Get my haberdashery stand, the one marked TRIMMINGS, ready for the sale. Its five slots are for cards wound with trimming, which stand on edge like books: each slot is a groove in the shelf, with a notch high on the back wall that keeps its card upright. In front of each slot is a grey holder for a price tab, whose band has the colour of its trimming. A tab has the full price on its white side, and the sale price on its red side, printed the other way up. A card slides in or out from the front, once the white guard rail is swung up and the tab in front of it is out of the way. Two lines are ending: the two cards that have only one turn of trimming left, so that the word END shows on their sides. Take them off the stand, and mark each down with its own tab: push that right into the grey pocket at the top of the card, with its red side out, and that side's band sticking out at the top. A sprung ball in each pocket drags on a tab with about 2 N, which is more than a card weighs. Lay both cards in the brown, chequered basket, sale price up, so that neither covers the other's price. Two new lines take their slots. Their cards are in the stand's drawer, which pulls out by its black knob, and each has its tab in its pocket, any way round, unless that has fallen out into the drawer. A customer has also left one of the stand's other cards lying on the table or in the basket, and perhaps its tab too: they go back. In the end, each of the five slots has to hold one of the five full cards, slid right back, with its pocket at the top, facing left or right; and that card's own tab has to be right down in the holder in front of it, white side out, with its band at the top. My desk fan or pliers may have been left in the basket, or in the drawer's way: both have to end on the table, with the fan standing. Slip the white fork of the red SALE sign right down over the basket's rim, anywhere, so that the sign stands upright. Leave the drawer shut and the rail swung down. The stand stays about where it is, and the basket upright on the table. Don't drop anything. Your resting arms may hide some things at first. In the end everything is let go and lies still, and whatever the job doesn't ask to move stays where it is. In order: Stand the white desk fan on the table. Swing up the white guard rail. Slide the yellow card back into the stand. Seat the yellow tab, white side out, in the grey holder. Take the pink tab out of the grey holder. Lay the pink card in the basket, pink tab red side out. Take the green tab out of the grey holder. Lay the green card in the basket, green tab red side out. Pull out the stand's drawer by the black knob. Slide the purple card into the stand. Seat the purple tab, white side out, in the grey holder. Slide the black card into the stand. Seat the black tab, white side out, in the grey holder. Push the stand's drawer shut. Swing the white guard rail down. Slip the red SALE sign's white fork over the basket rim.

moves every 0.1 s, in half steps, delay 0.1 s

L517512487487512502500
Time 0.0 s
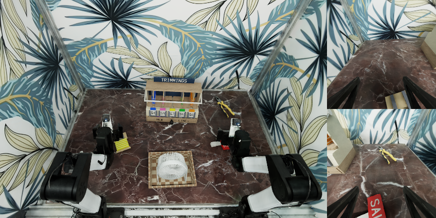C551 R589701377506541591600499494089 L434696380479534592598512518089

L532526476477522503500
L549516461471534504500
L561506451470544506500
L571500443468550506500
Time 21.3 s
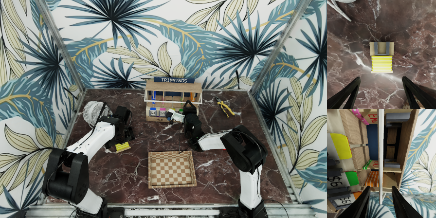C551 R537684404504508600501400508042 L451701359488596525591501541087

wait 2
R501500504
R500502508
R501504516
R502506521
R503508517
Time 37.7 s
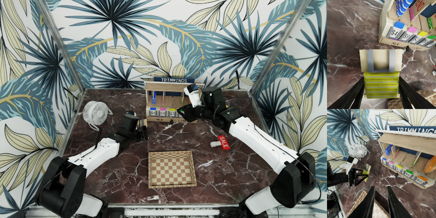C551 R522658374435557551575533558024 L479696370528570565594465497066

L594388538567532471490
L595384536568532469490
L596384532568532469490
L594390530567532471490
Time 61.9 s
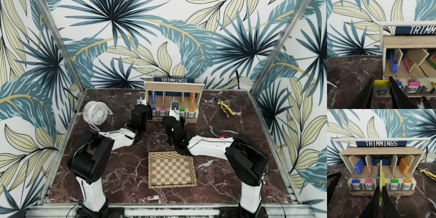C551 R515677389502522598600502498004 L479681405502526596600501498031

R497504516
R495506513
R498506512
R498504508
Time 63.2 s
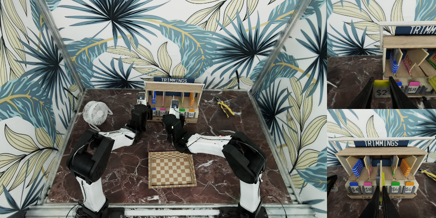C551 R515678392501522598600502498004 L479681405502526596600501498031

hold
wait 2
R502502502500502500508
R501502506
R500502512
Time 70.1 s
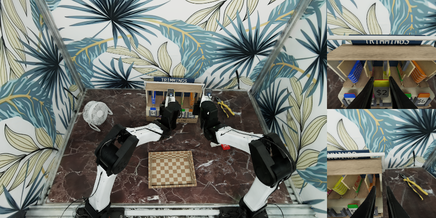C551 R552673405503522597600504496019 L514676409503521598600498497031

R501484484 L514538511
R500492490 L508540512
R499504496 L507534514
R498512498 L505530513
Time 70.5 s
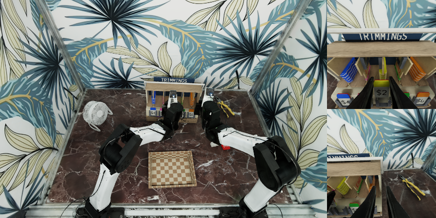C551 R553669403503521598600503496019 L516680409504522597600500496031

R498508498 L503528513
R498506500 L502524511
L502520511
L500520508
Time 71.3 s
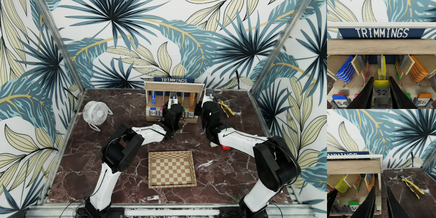C551 R553670403503522597600503496019 L517682410503522598600499497031

L499508506
L499496504
L500494500
hold
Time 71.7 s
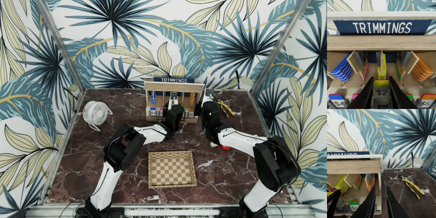C551 R553670402503522597600503496019 L517684411502522598600499498031

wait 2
L502502498498502502500
L503506496
L503510495
L505514495496504501500
L503514495
L503514495
L503514495
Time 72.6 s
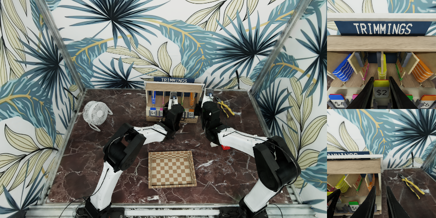C551 R553670402503522597600503496019 L517684411502522598600499498031

L503512495
L503512495
L503514495
L503512495
L501510494
L501508496
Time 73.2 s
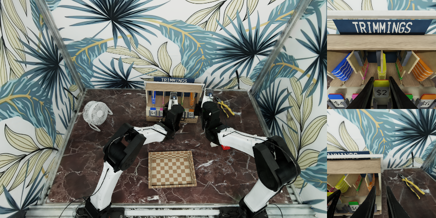C551 R553671403503522597600503496019 L517685411502523597600499498031

L500504498
hold
hold
hold
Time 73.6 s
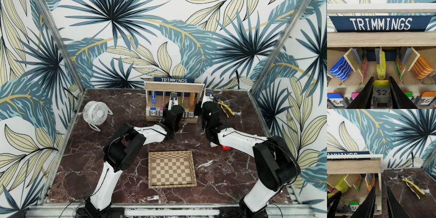C551 R553671403503522598600503496019 L517686410503524597600500497031

hold
L500498498502498498509
L500500498
L501504496
L503504496505498497500
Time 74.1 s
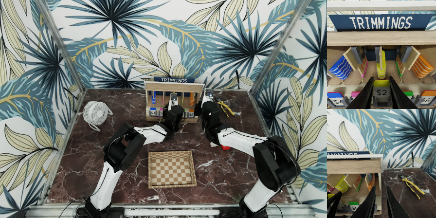C551 R553671403503522598600503496019 L517687410503524597600500496031

L501512496505498497500
L501518496505498497500
L499526496
L499534494
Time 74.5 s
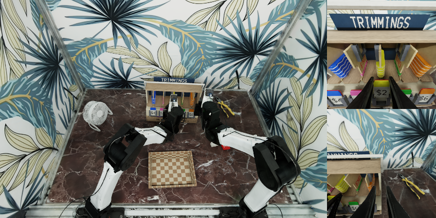C551 R553671403503522598600503496019 L517687409504523597600498496031

L499534494
L500538492
L502540492
L502544490497498505500
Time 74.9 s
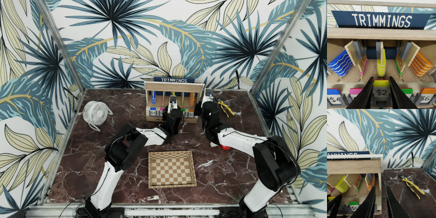C551 R553671403503522598600503496019 L517690409504521598600497496031

L502534492
L501526494
L499524496500498502500
L501522496
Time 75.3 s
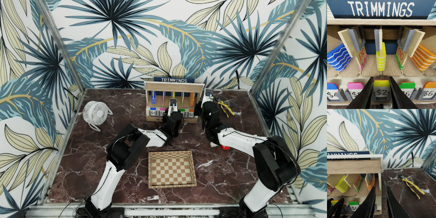C551 R553671403503522598600503496019 L517693408504522597600498496031

L501522496
L501518496
L500514498
L500514498
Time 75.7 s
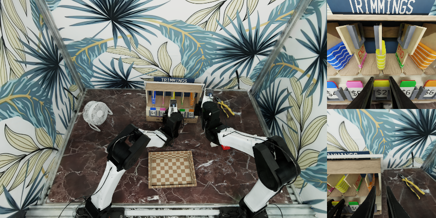C551 R553671403503522598600503496019 L517694407504522597600499497031

L500514498
L500512498
L500506500
L500506500
L500506500
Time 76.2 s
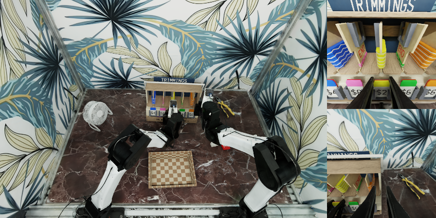C551 R553671403503522598600503496019 L517695407503522598600499498031

L500506500
L500506500
L500506500
L500506500
L500506498
L500506498
L500506500
R489506494494488507500 L500506498498502502514
R477512485487478514500 L500506498498502502512
R469510473481468523500 L500502500498500502506
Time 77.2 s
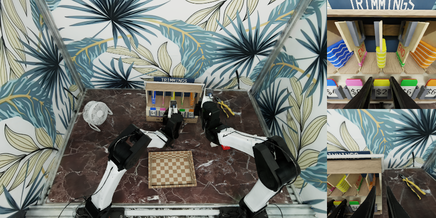C551 R551671402499523597600504500019 L518695407503522597600498497043

R471504461477464530500
R473492454476462536500 L494496489
R477486452478462538500 L495490476
R471492451476458538500 L486482458
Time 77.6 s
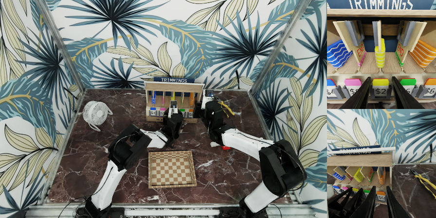C551 R546671398480530593597518515019 L518695407504522597600499497043

R470498449474456536500 L479470445496500501500
R466496446474454536500 L456462456496500499500
R467490444476454536500 L438444475499500496500
R467486442476456538500 L436428505506498489500
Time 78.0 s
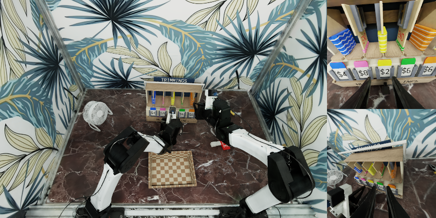C551 R543670393457534584588536531019 L514700398504530595600505494043

R469484443476456536500 L436426526511496486500
R469484443476456536500 L454444535511496488500
R471482443478456536500 L475460534510496490500
R473478443478456536500 L493456525512498490500
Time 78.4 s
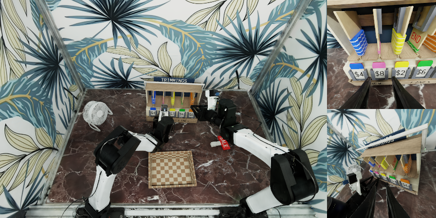C551 R539668387436532570573554542019 L504698399502532595600504496043

R473478443478456536500 L502454519512500490500
R475476444480456537500 L502454519512500490500
R474476446480456537500 L500454518512498490500
R476480448480456537500 L500454518512498490500
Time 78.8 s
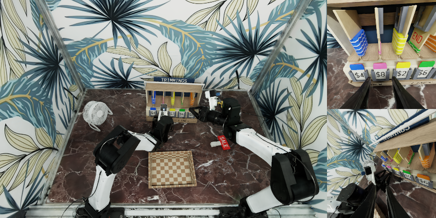C551 R535665380417524550550572549019 L504698400503532595600503495043

R476486450481456535500 L498454518514498491500
R478486450481456535500 L499456516512498490500
R479482451481458533500 L499462514512498492500
R489482463487468526500 L502470509507500495500
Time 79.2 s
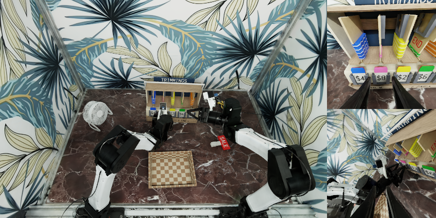C551 R531663375406513531527583549019 L504695402503529596600501497043

R491484465489472522500 L504478503
R494488468490474520500 L500488500
R494492470488476518500 L500490498
R499496477491482513500 L500490498
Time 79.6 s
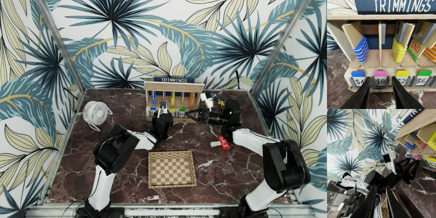C551 R529662371402503518511588546019 L504694402503527596600500496043

R501500484492488509500 L500490500
R502506490493492505500 L500494498
R501516494491494504500 L500498498
R501520494489496502500
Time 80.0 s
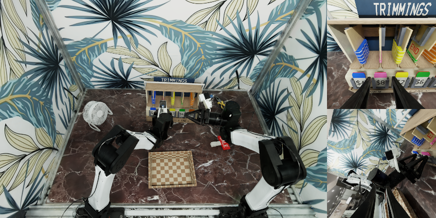C551 R529661370401500513506589545019 L504692402504526596600499496043

R503516495491498502500
R505508495
R505504497
R504506499
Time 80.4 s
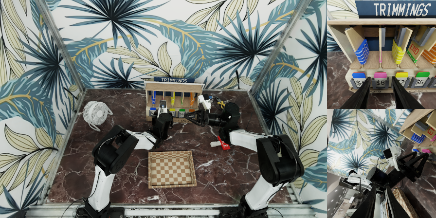C551 R529663370401499512504590543019 L504692402504526596600499496043

R504508499
R504508499
R502506498
R502504500
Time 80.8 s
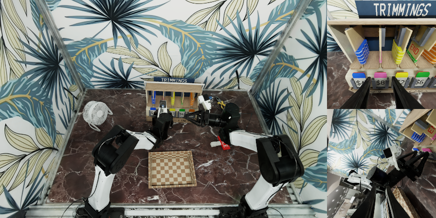C551 R529663369401499511504591542019 L504692402504526596600499496043

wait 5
L499502504
L501504506
L501506515
L500510520502500500500
L499510522
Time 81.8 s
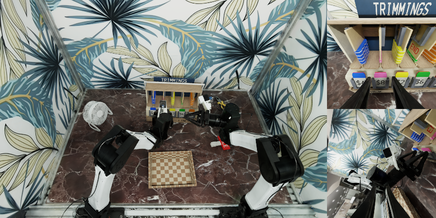C551 R529663370401499511504591541019 L504692403504526596600500496043

L497520524
L499528524
L499532526
L499532522
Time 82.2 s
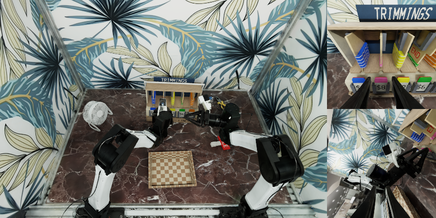C551 R529663370401499511504591541019 L504691405503525597600499497043

L498530520
L498528518
L499526516
L499524514
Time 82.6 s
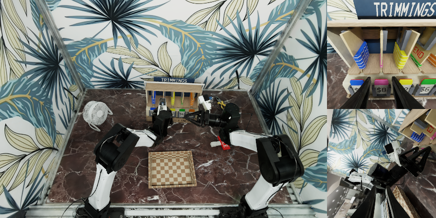C551 R529663370401499511504591541019 L504692407503526597600500497043

L500524512
L500524510
L498522508
L499512504
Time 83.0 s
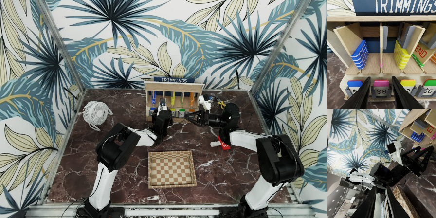C551 R529663370401499511504591541019 L504694408503526597600500497043

hold
L500496502
hold
hold
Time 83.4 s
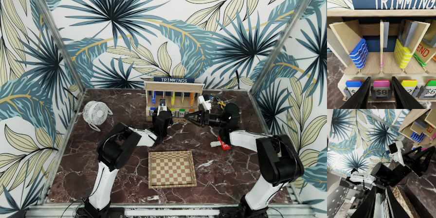C551 R529663370401499511504591541019 L504695408503525597600500497043

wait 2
L500502500500498500495
L500502500500498500495
L500502500500500500495
L502500500500500500495
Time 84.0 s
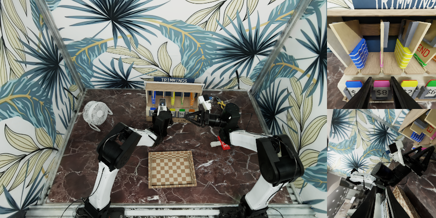C551 R529663370401499511504591541019 L504695408503526597600500497038

L502500498500500500495
L500500500500500500495
L500500500500500500495
L502500498500500500495
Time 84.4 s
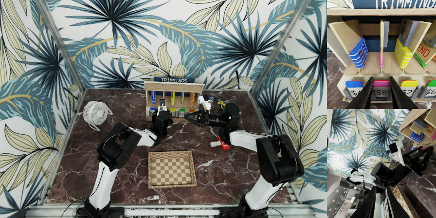C551 R529663370401499511504591541019 L504695408503526597600500497032

L502500498500500500495
L500500500500500500495
L500500500500500500509
hold
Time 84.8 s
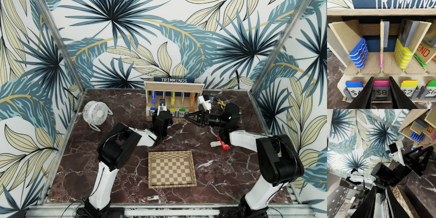C551 R529663370401499511504591541019 L504695408503526597600500497031

hold
L500494500
L500490500
L500478500505500497500
L500466500507500495500
L499450504509500494500
L499436506512500492500
L498424508514498491500
L498412510517498489500
L498408510517498489500
L496410509517498489500
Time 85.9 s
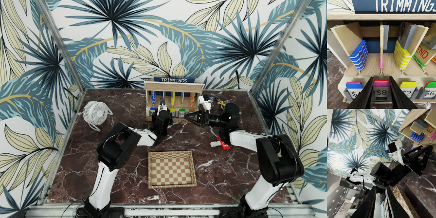C551 R529663370401499511504591541019 L504692409503524597600499497031

L496424507515498489500
L497438504510500492500
L498448502510500492500
L498450500507500493500
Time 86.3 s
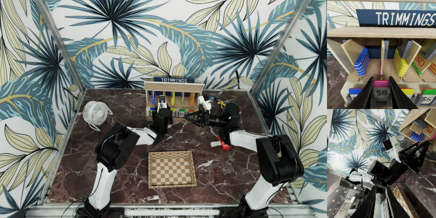C551 R529663370401499511504591541019 L504689410503522598600498498031

L496450499507500493500
L496450499507500493500
L498458500507500493500
L498476502
hold
